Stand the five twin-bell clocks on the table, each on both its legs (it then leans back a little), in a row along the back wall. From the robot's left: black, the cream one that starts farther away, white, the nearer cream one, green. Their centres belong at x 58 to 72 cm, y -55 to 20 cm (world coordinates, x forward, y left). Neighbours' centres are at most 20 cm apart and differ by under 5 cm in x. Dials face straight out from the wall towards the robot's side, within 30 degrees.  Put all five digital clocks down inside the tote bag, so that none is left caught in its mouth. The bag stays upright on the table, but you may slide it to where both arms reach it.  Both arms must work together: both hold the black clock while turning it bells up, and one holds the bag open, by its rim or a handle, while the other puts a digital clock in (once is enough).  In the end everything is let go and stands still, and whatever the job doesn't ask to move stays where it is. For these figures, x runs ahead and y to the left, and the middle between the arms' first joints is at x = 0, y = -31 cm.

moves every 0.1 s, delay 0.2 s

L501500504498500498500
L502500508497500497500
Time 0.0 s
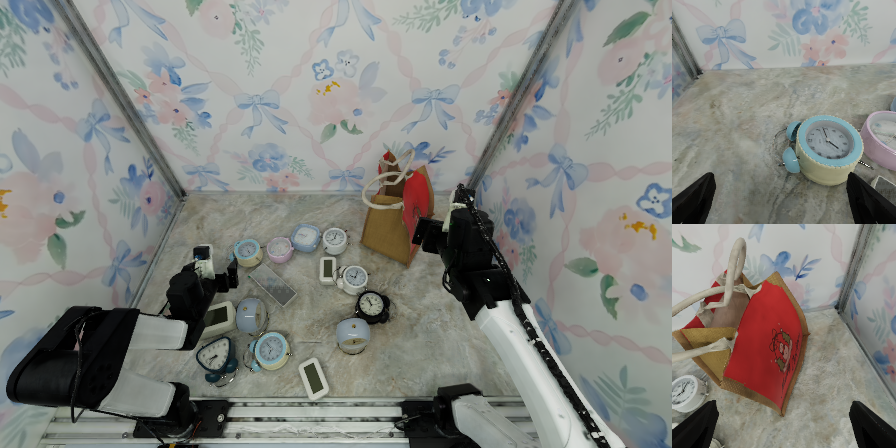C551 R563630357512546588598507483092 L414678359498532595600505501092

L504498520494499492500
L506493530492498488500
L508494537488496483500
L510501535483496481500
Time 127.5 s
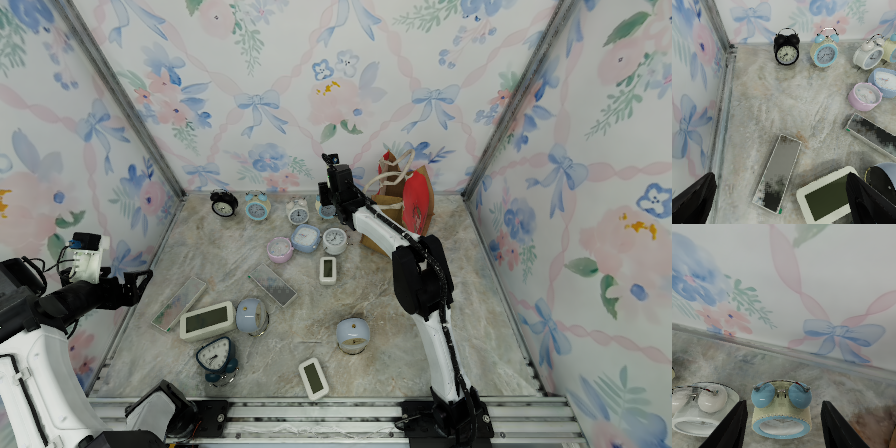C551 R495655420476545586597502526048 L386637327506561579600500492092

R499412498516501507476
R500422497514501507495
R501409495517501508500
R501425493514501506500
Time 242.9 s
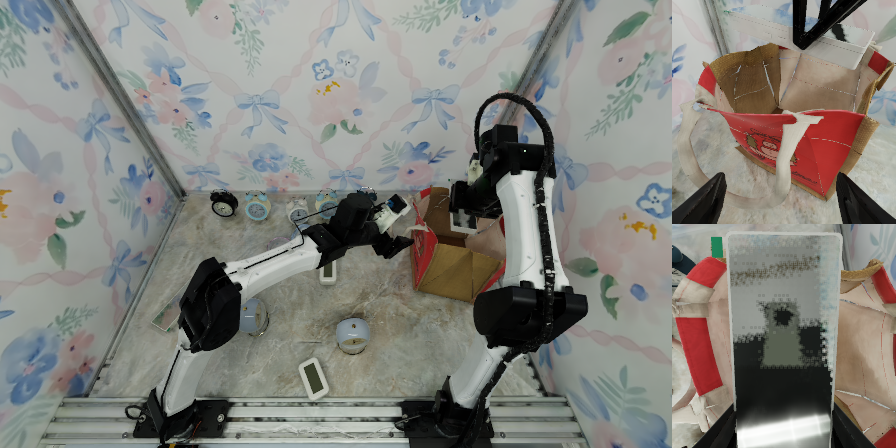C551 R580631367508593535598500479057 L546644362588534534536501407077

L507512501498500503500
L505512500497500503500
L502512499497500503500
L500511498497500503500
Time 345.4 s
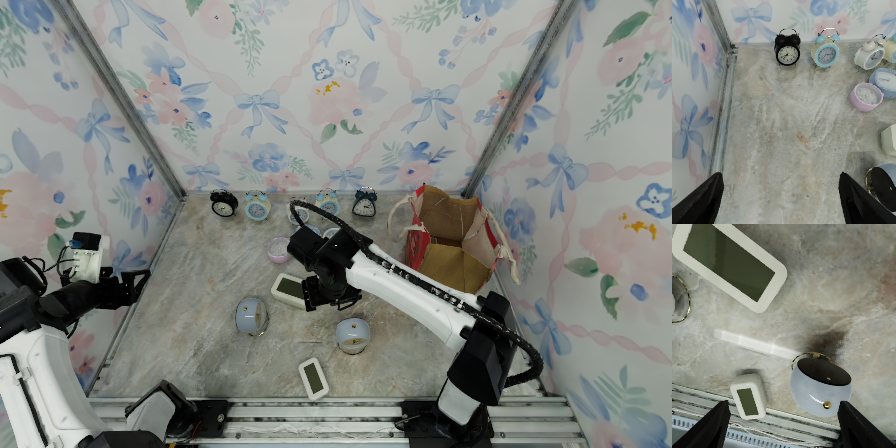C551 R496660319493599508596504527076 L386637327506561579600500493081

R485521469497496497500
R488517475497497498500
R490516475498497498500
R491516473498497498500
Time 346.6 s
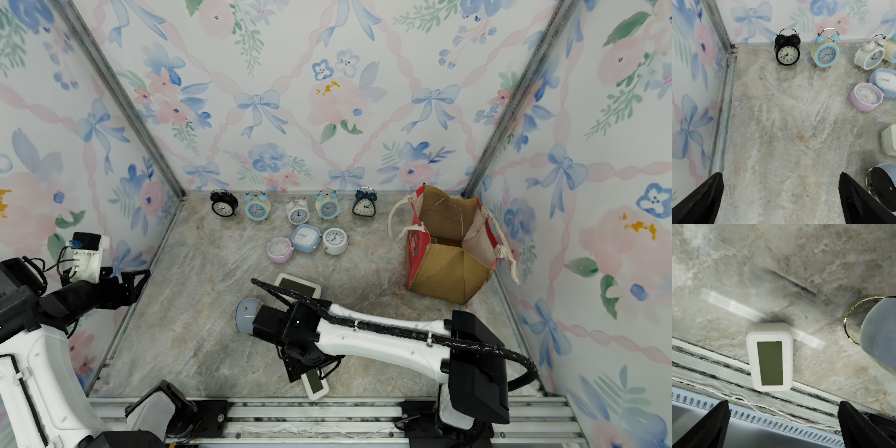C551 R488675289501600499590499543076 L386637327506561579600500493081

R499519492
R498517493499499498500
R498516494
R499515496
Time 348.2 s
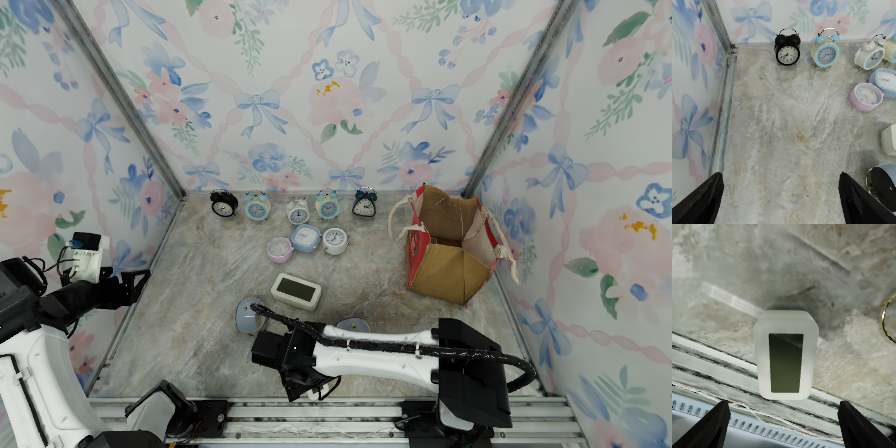C551 R487683283501600499590500544076 L386637327506561579600500493081

R501502501
hold
hold
hold
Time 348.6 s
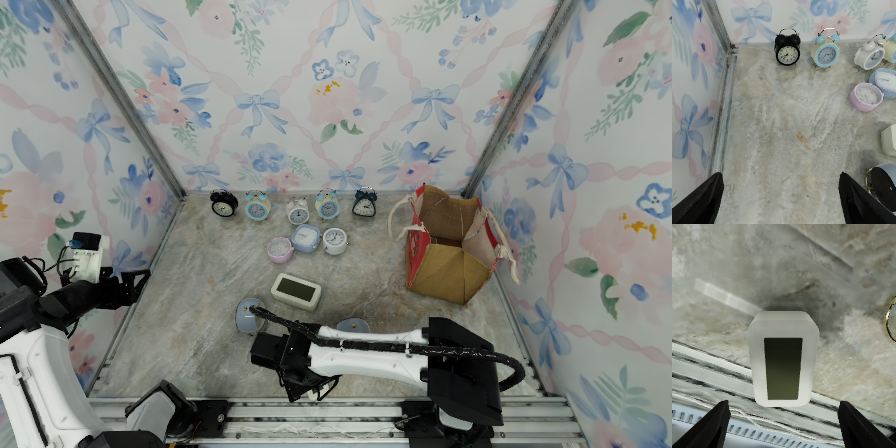C551 R488686283503600498590498544076 L386637327506561579600500493081

R500502501
R499505500
R499514499
R499520499
R500519499
R498516500
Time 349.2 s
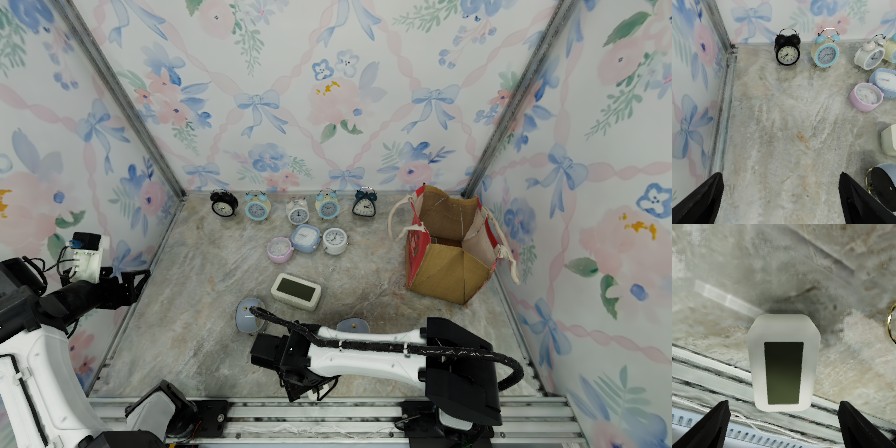C551 R488687283504600499590497544076 L386637327506561579600500493081

R496513500
R497513500
R498513500
R498512500
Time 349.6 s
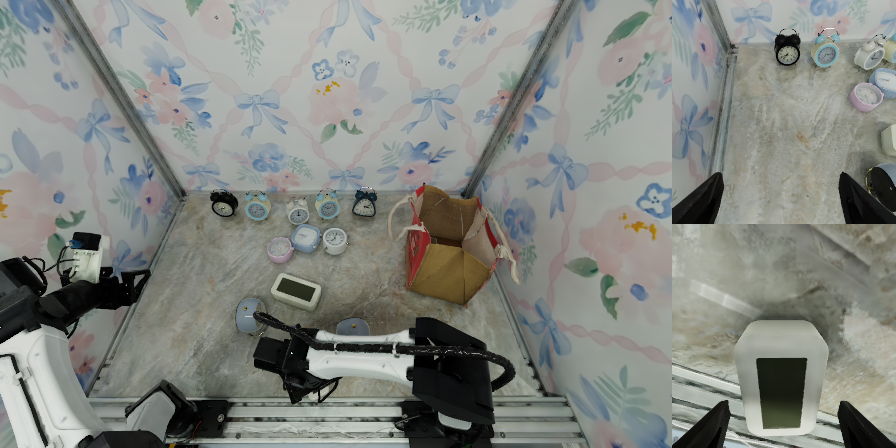C551 R488692283504600499590497544076 L386637327506561579600500493081

R498508500
R498508500
R499509500
R500509500
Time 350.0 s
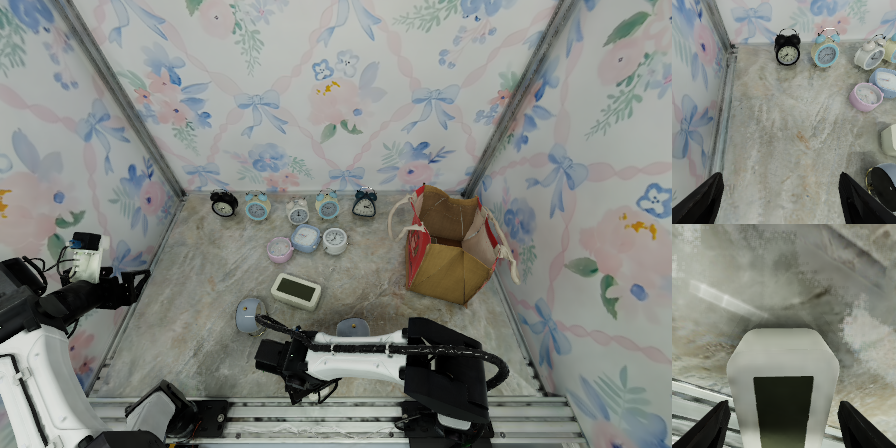C551 R488695283504600499590497544076 L386637327506561579600500493081

R500507499
R500504500
R500502500
R500502499
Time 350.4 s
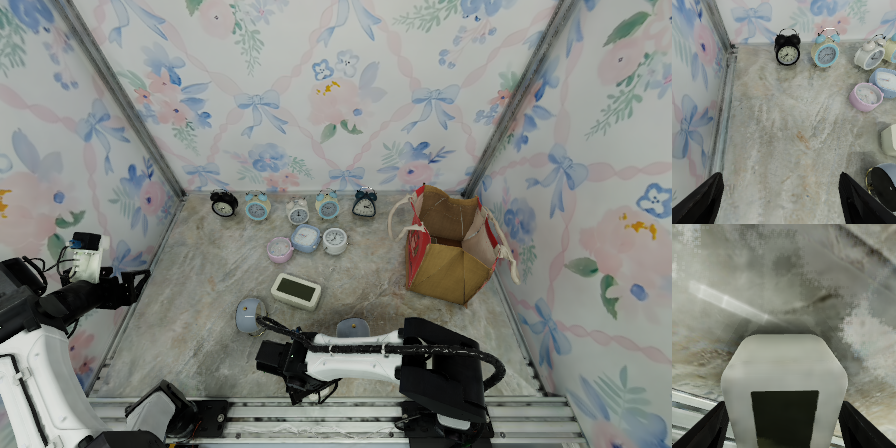C551 R487697283504600499590497544076 L386637327506561579600500493081

R501502499
R501502499
hold
hold
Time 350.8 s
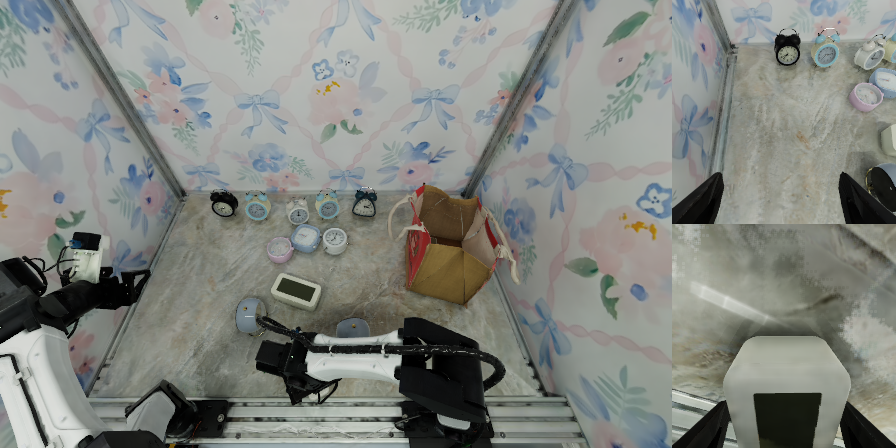C551 R487698283503600499590498544076 L386637327506561579600500493081

hold
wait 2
R500500500500500500460
R500500500500500500460
R500500500500500500472
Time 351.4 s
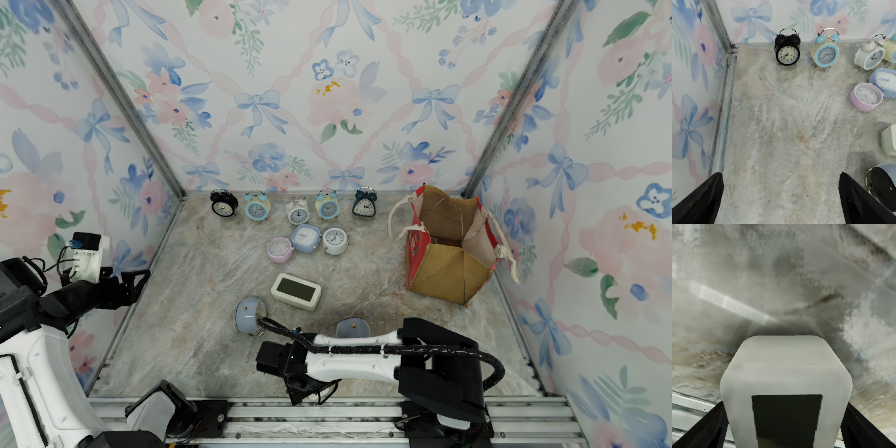C551 R487698283503600499590497544067 L386637327506561579600500493081

R500500500500500500479
R500500500500500500479
R500500500500500500479
R500495500
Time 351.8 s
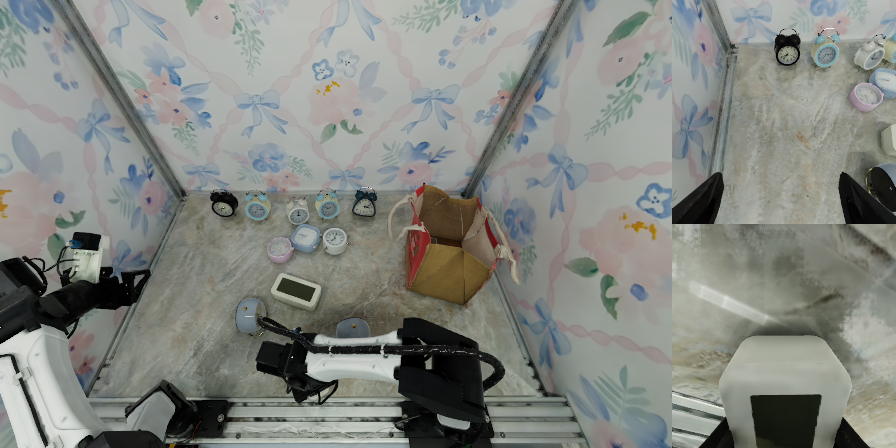C551 R487698283504600499590497544052 L386637327506561579600500493081

R500491500
R500479500
R500467500
R499451504
R497439509500501503490
R500436523501503505490
R504439535502505505490
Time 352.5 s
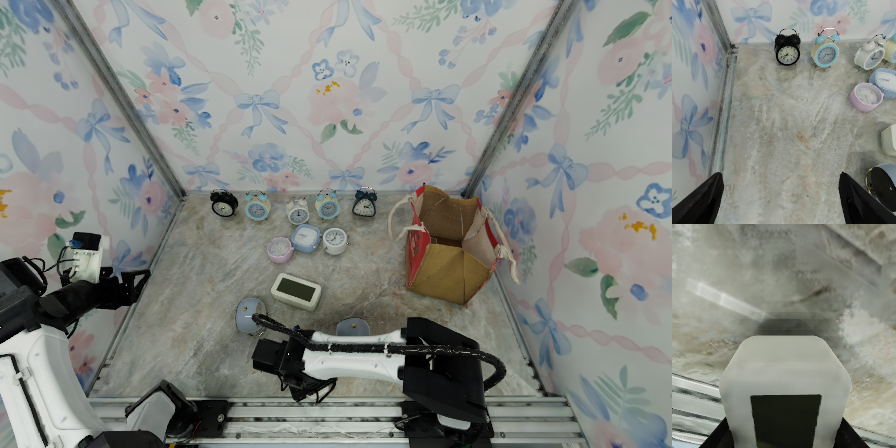C551 R487692283506600498590496544052 L386637327506561579600500493081

R511452543502507504490
R513462543502506503490
R512467541503504504490
R508472529503502504490
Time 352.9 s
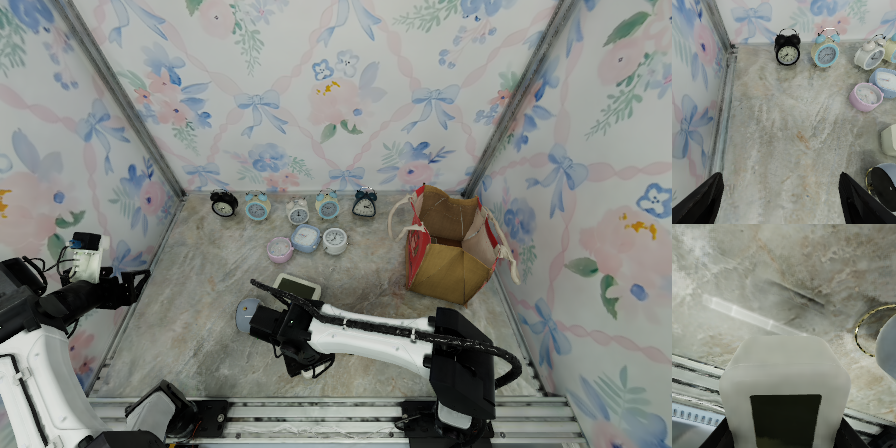C551 R486678294501600500593499537052 L386637327506561579600500493081

R507471530504501505490
R509470533505502506490
R511467540505503507490
R509470534505503506490
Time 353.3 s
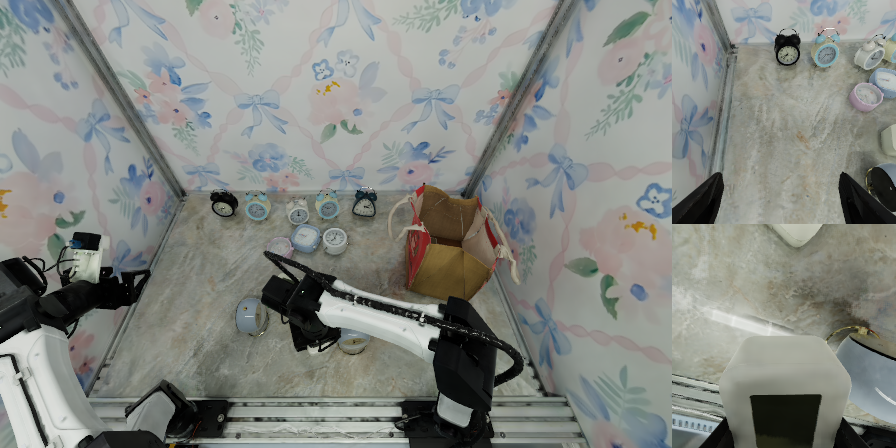C551 R489674304500600501595500532052 L386637327506561579600500493081

R510467532506502506490
R511465532506502506490
R513462536507503507490
R512466530506502506490
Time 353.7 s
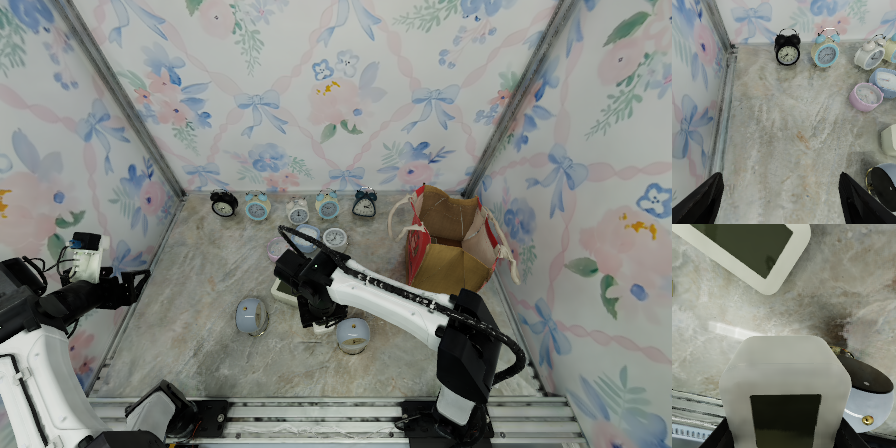C551 R492669314497600504597502526052 L386637327506561579600500493081

R517461535508503507490
R522454541509504507490
R528445549512505508490
R535441553514507508490
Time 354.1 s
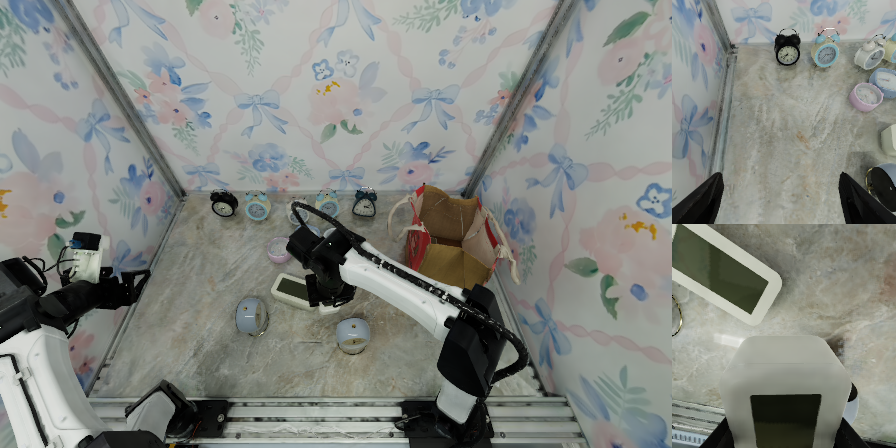C551 R496663325494599508598504521052 L386637327506561579600500493081

R540443547514506506490
R543444541514505505490
R547443537514505504490
R550442534515505503490
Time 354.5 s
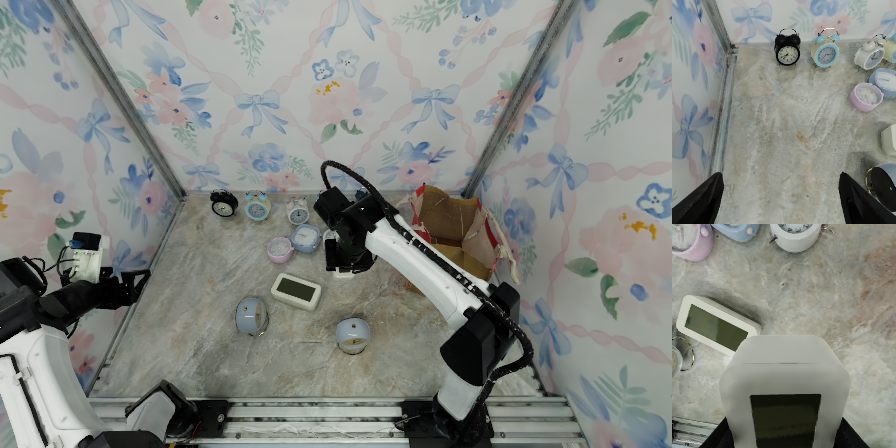C551 R506650342490598519599508511052 L386637327506561579600500493081

R554441529515506502490
R556442525516506501490
R552450518514505500490
R548457513512504499490
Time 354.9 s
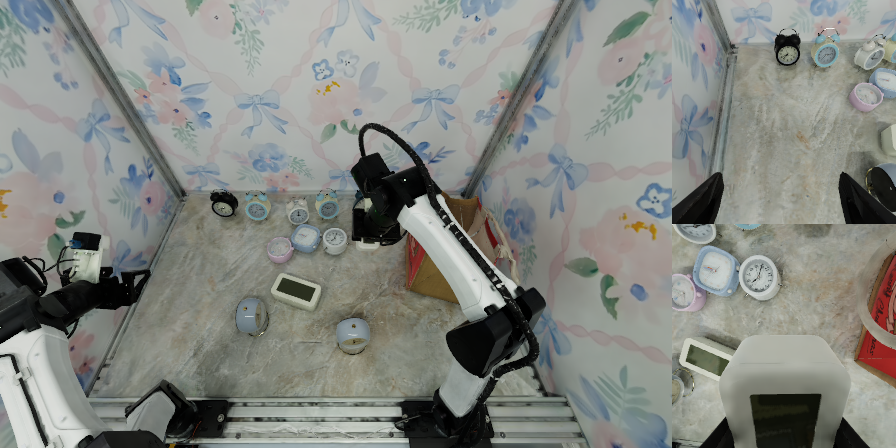C551 R522637354490594531599510502052 L386637327506561579600500493081

R543461509511503499490
R529467504510501500490
R531474504508502499490
R536479504507503498490
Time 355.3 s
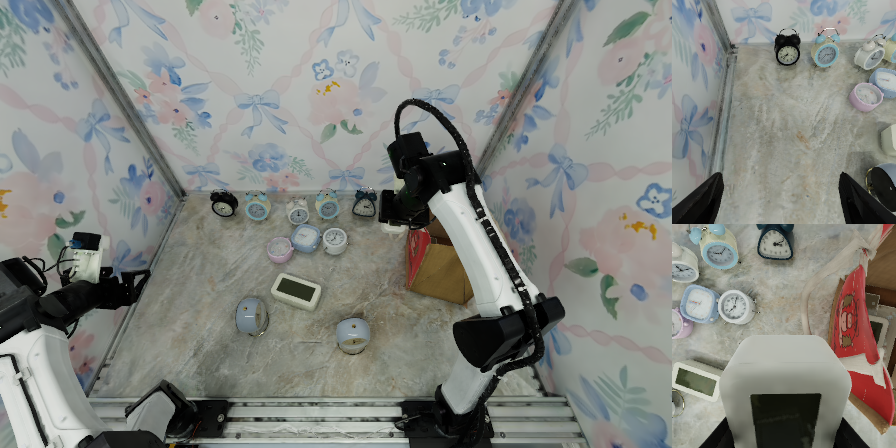C551 R537629360494592538599509495052 L386637327506561579600500493081

R543478507508504497490
R534478505508503498490
R533480504508503498490
R535483503507503498490
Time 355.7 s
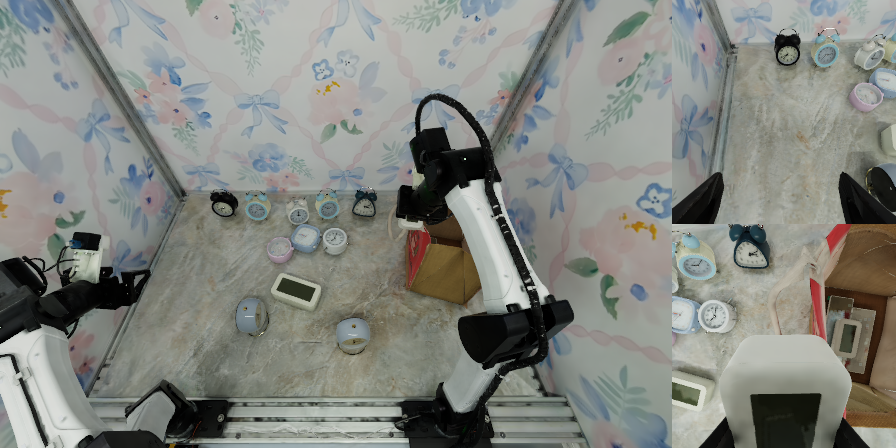C551 R548628362499592539599506489052 L386637327506561579600500493081

R542485504506504497490
R535485503506503498490
R534488502506503497490
R535492501505503497490
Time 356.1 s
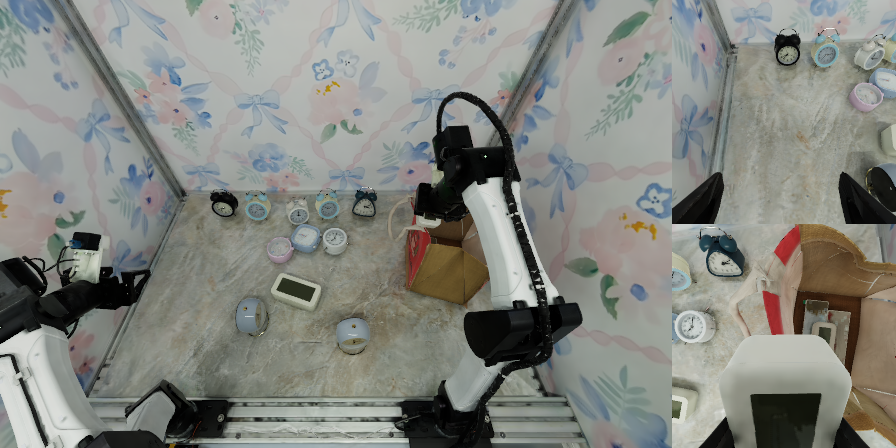C551 R559628364504592539598503483052 L386637327506561579600500493081

R541494501504504496490
R542500501503504497490
R538507501501503498490
R523505502
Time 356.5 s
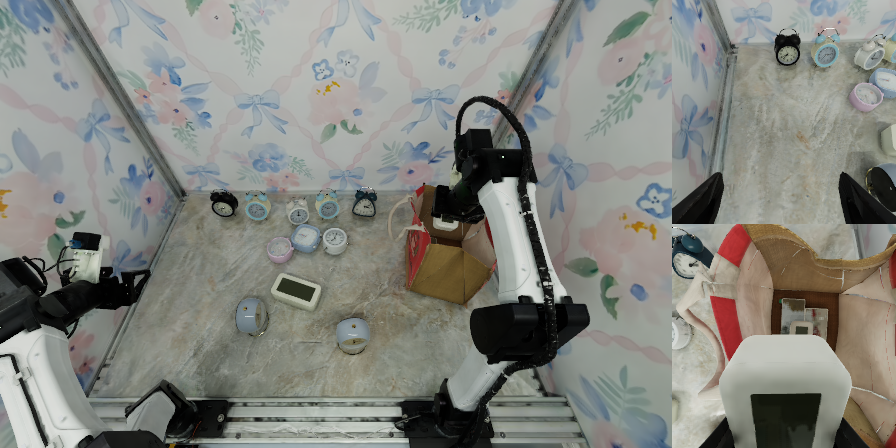C551 R571631363508593536597500477052 L386637327506561579600500493081

R512511503500499500490
R504519506498498501490
R502519506498498502490
R501524506497498503490
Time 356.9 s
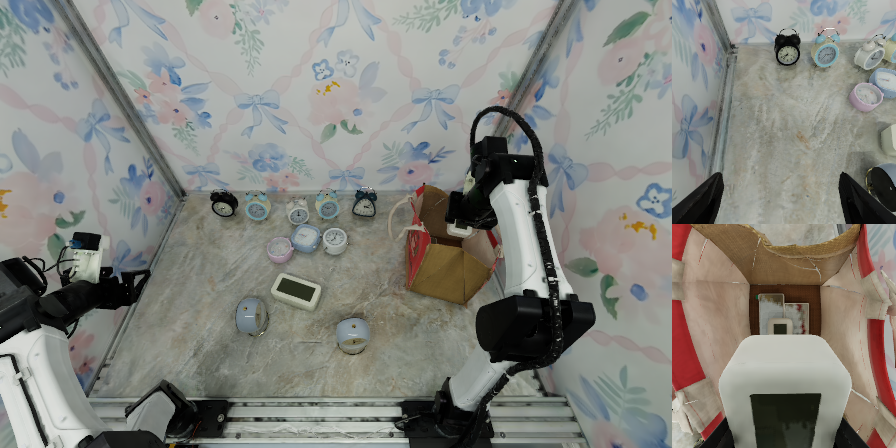C551 R579637362511595530596497473052 L386637327506561579600500493081

R501529507496498503490
R501525507497498503490
R501529508495499503490
R502531508495499503490
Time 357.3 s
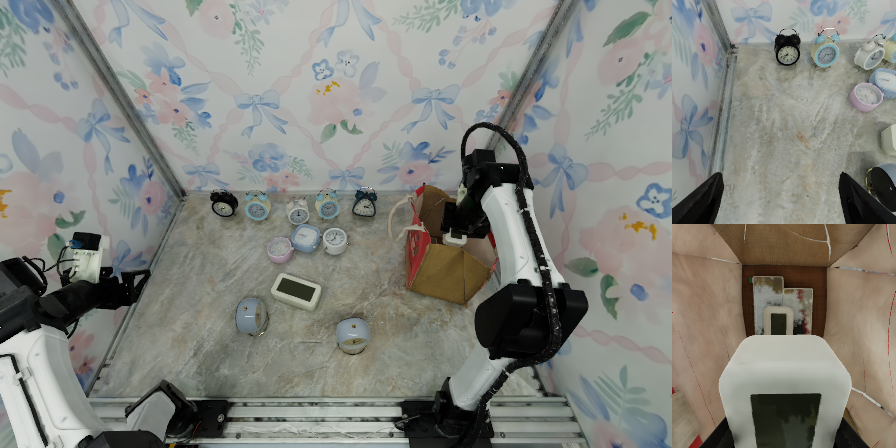C551 R578647361510597521597496474052 L386637327506561579600500493081

R502525506496499502490
R504529504495499501490
R507531504494500501490
R507525504496500500490
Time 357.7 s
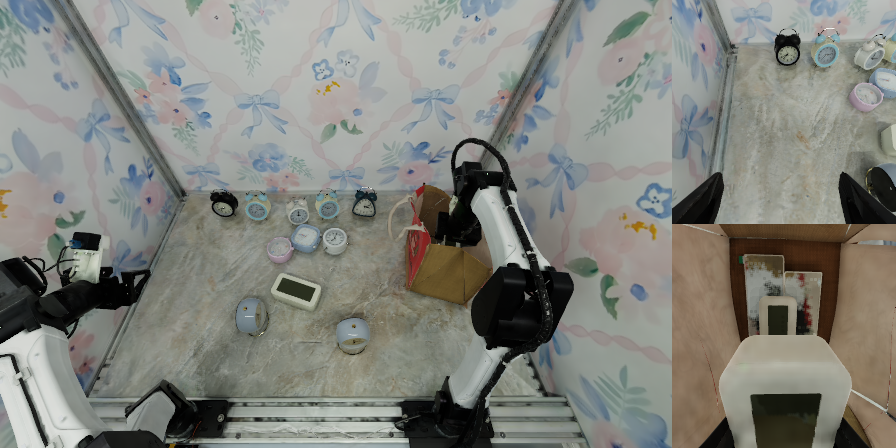C551 R578658361508599511597495475052 L386637327506561579600500493081

R512528503495500499490
R517530501495500497490
R517523501497499497490
R521527501497499496490
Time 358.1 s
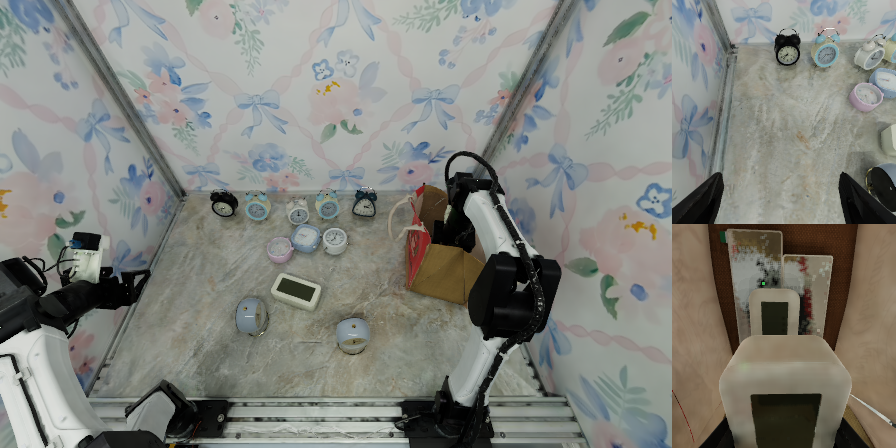C551 R579668360508600502597493475052 L386637327506561579600500493081

R522526501498499496490
R521523502499499496490
R519521502500499496490
R517517503501499496490
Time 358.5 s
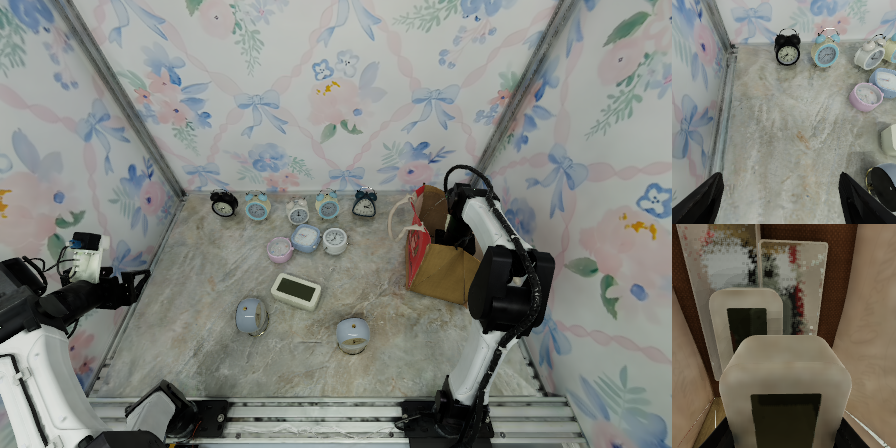C551 R584678359511599496596488476052 L386637327506561579600500493081

R515515504501499497490
R514513504
R512512503
R512514502
